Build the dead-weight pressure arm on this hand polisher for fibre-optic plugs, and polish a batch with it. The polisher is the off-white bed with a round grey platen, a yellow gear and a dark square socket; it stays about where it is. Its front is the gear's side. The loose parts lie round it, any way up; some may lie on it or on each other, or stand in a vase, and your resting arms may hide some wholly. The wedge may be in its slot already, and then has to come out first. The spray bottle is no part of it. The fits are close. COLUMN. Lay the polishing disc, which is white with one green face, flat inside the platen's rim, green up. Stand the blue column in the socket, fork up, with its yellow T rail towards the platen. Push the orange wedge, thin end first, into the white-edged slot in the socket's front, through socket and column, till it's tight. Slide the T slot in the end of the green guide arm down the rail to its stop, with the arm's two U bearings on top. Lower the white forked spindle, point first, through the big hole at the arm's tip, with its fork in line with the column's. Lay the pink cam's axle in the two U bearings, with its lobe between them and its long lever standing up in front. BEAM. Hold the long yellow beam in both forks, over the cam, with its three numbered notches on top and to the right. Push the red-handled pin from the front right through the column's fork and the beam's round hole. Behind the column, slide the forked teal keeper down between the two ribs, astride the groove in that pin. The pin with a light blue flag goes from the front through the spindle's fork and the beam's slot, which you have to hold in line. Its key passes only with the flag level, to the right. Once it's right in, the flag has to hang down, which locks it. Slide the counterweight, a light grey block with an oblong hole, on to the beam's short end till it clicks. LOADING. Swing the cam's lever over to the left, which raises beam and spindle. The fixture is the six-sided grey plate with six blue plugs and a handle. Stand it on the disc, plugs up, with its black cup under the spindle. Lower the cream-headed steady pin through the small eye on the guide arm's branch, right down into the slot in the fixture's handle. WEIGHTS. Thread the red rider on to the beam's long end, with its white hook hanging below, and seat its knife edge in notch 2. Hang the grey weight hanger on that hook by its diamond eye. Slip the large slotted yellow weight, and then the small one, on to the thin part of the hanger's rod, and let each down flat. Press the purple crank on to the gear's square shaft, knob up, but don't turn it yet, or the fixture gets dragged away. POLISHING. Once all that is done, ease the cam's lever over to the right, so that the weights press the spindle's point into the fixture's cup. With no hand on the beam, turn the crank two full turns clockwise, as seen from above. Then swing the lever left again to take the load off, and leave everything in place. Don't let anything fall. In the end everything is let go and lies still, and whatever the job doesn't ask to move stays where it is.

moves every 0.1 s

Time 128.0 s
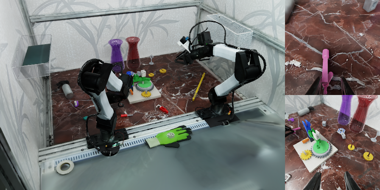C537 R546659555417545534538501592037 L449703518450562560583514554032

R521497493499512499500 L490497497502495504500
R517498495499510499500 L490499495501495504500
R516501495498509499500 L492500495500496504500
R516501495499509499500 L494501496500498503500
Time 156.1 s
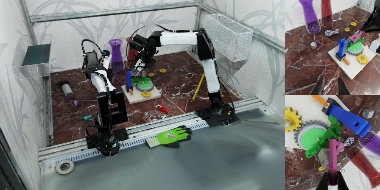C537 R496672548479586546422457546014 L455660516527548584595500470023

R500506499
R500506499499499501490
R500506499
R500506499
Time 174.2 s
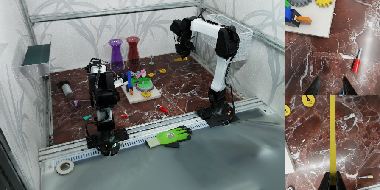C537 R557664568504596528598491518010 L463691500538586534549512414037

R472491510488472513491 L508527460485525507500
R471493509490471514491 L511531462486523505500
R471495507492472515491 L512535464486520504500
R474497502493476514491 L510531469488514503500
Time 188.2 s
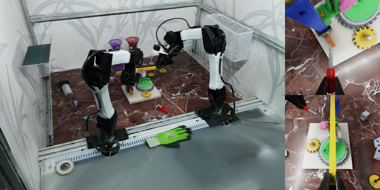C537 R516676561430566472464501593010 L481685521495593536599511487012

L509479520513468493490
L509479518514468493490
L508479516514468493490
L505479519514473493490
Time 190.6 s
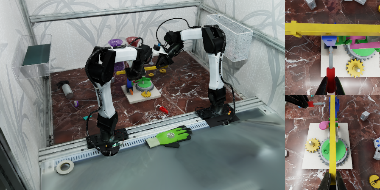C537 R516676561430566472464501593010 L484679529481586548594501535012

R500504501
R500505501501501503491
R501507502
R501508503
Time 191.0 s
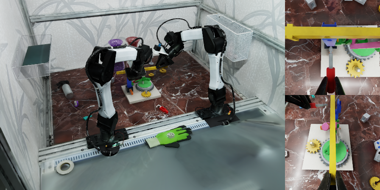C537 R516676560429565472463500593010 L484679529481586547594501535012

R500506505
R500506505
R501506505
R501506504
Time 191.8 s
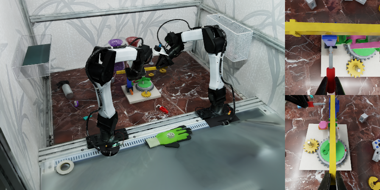C537 R516677561428564473464498593010 L484679529481586547594501535012

R501502501
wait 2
R500501500
R500502500500500500491
R500503500
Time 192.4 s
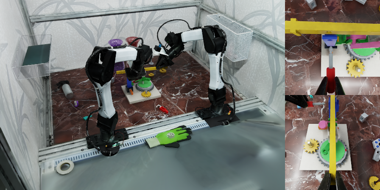C537 R516677561428564473464498593010 L484679529481586547594501535012

R500504500
R501505500
R500505500
R500505500
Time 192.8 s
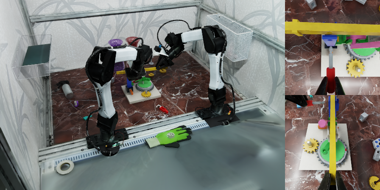C537 R516678561427563473464498593010 L484679529481586547594501535012

R500504500
R500503500
R500503500
R500503500
R500503500
R500502500
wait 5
R500502500
R500503500
R500504500
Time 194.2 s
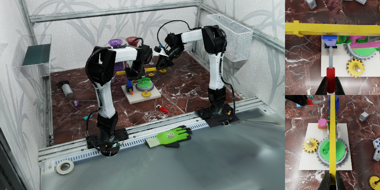C537 R517679561427563474464498593010 L484679529481586547594501535012

R500505500
R500505500
R500504500
R500503500
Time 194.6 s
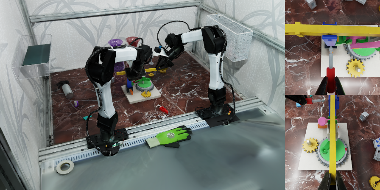C537 R517679561427563474464498593010 L484679529481586547594501535012

R500503500
R500502500
R499502500
R500502500
R500502500
hold
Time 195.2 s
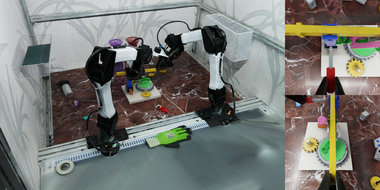C537 R517680561427563473464498593010 L484679529481586547594501535012

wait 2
R499502500
R499503499
R499505499
R498506498500499499491
R498504499
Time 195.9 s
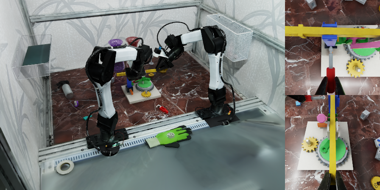C537 R517681561428564473464499593010 L484679529481586547594501535012

R498502499
hold
R499499499
R499499499
hold
R499498500
R499498500
R499498501
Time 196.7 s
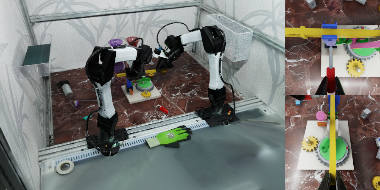C537 R517682561428564473464499593010 L484679529481586547594501535012

R499498501
R499498500
R499497500
R499497500
R499497500
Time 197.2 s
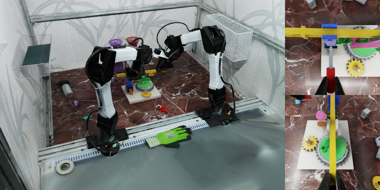C537 R517682561428564473464499593010 L484679529481586547594501535012

R499498500
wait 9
L499500501499500500490
L498500502498500499490
L497500503
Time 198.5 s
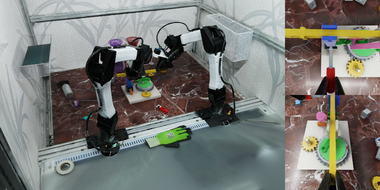C537 R516682561428564473464499593010 L483679529481586547593501535012

L497501503496500499490
L498502502496500499490
L499502502495500499490
L499502500496501499490
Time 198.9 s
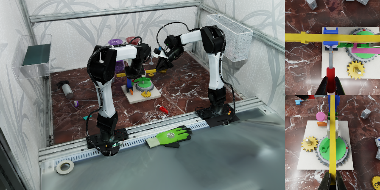C537 R516682561428564473464499593010 L483679531481587545593502536012

L499502500
L499502500
L499502501
L499501502
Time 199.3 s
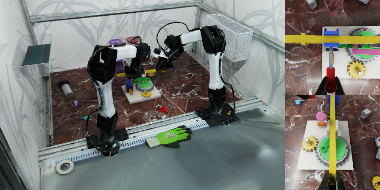C537 R516682561428564473464499593010 L482679531481588544593502535012

L500501502
hold
hold
hold
hold
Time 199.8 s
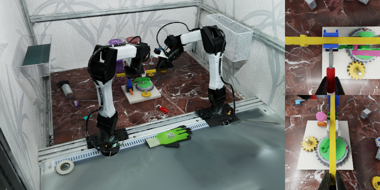C537 R516682561428564473464499593010 L482679532482588543594502535012

L499501502
L499500503
L498500503500500500490
L498500503
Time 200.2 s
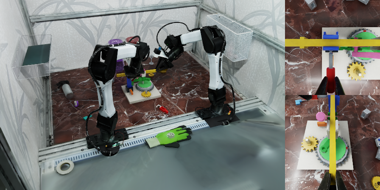C537 R516682561428564473464499593010 L482679532482589543594502535012

L498500503
L498500505
L498500506
L498500506
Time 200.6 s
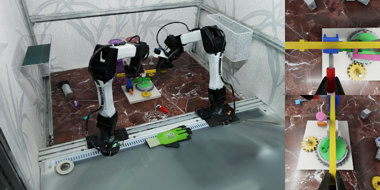C537 R516682561428564473464499593010 L481679533482589543594502535012

L499500504
L499500503
hold
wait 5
L499500503
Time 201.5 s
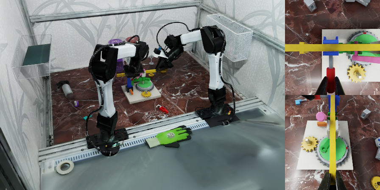C537 R516682561428564473464499593010 L481679534482589543594502535012

L498500503
L498500503
L498500504
L498500505
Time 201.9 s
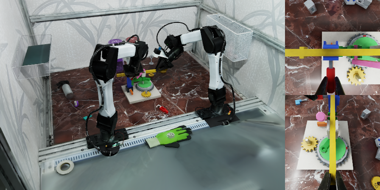C537 R516682561428564473464499593010 L481679536482588544593501536012

L498500505
L498500505
L498500505
L498500505
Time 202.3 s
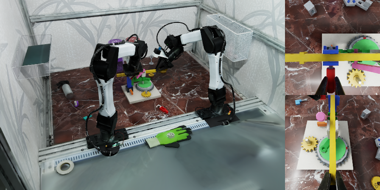C537 R516682561428564473464499593010 L480679538482588543593502536012

L498500505
L499500503
L499500503500500500490
L499500502
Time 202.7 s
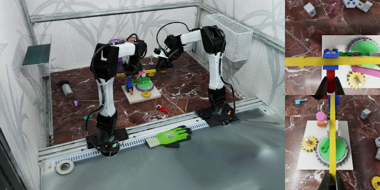C537 R516682561428564473464499593010 L480679539482588543593502535012

hold
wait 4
L499500501500500500518
L499500501500500500518
L500500501500500500515
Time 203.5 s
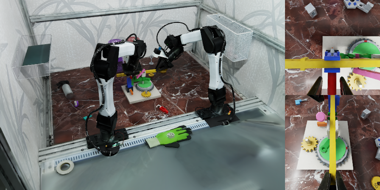C537 R516682561428564473464499593010 L479680539482588543593502536029

L502499499
L503498498
L503498498
L503494495
L504490492
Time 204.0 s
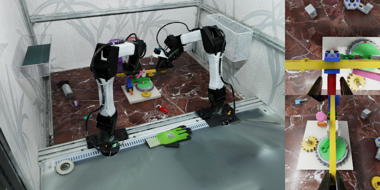C537 R516682561428564473464499593010 L479679540482588543593501536029

L503488490
L502487489
L490482482499494498500
L479476475499489497500
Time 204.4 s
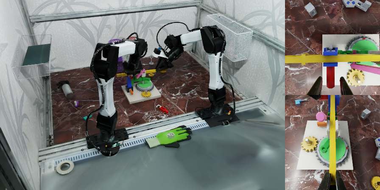C537 R516682561428564473464499593010 L480677538482589542594502535029

L478476476499489496500
L471483474498485495500
L465493472496482494500
L468500473495484494500
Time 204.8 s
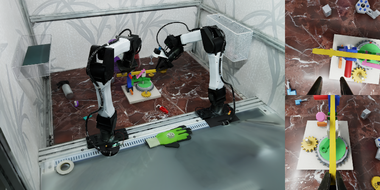C537 R516682561428564473464499593010 L471670532480589540587498548029

L467505468495483494515
L468508464494482493515
L474509468494484493508
L474508467495482493500
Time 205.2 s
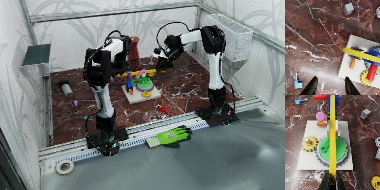C537 R516682561428564473464499593010 L461671526478591534578496563043

L474509464495481492500
L479509467495484493500
L479509465495482493500
L479511463495480492500
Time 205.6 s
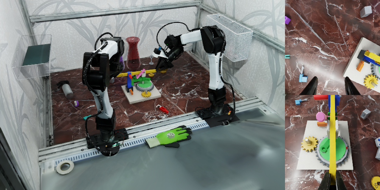C537 R516682561428564473464499593010 L453672518478593529566493575043

L475515458494477491500
L475514457494475490500
L480515459495475490500
L483516461495475490500
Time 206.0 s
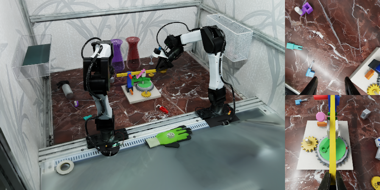C537 R516682561428564473464499593010 L443674509479595521544491589043

L486518463495475489500
L487517466495475489500
L488518468496475489500
L490518470496475489500
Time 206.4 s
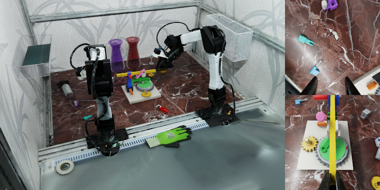C537 R516682561428564473464499593010 L437678501482597513519490598043

L491518472497475489500
L492518474497475489500
L492519476497475489500
L492519478498475490500
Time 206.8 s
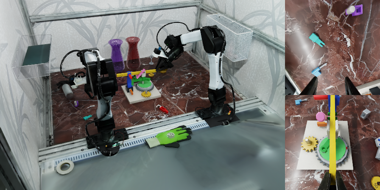C537 R516682561428564473464499593010 L431682495487599508493491599043

L492519481498475490500
L492520483499475489500
L491521484499475489500
L491522484499475489500
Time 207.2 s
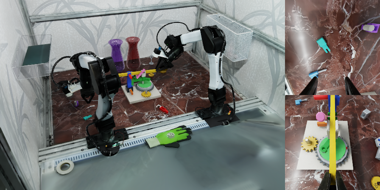C537 R516682561428564473464499593010 L426686491492599506470492595043

L492522484499475489500
L493522484499475489500
L495522484500475489500
L496522484500476489500
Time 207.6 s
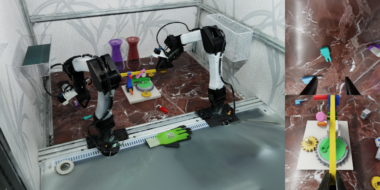C537 R516682561428564473464499593010 L420692487498600505444495583043

L501517488500482491500
L504517491500486492500
L507517493500490493500
L508518492499491493500
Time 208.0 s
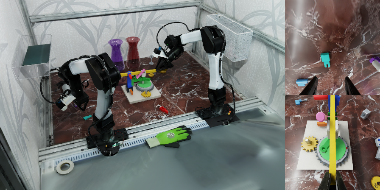C537 R516682561428564473464499593010 L417695486501600507435496576043

L508517492499492493500
L508515493499493494500
L508515492499493494500
L509515492499493494500
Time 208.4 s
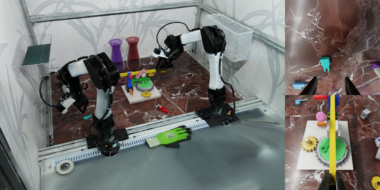C537 R516682561428564473464499593010 L417699485502600507431497572043

L509514492499494494500
L510511493499495495500
L510509494499496495500
L511507494499497495500
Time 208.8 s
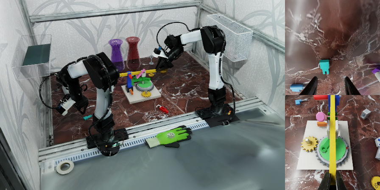C537 R516682561428564473464499593010 L416700485502600508429496570043

L511506494498497495500
L512506493498497494500
L512507493498497494500
L511506493498497495500
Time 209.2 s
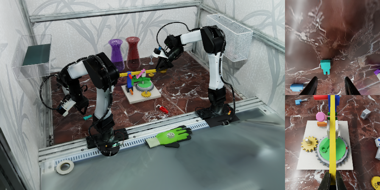C537 R516682561428564473464499593010 L417701484504600508428498569043

L508504494498498496500
L505501496
L503500498
hold
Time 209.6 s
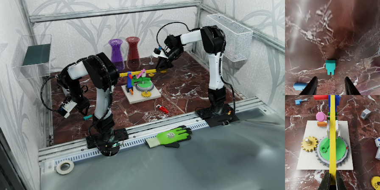C537 R516682561428564473464499593010 L419702483507600506427501568043

hold
hold
hold
L501508501
L501514502499500501500
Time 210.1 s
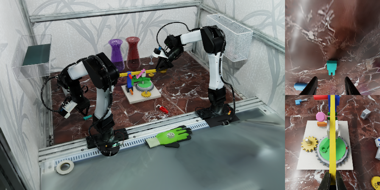C537 R516682561428564473464499593010 L420703482508600506426502568043

L501515502
L497514505
L495511506501501504500
L495511506500501504500
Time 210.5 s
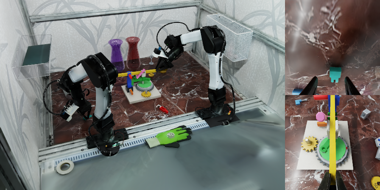C537 R516682561428564473464499593010 L421707482509599505426504567043

L495510505500501504500
L494508504500500504500
L494508503500500504500
L494508503500500504500
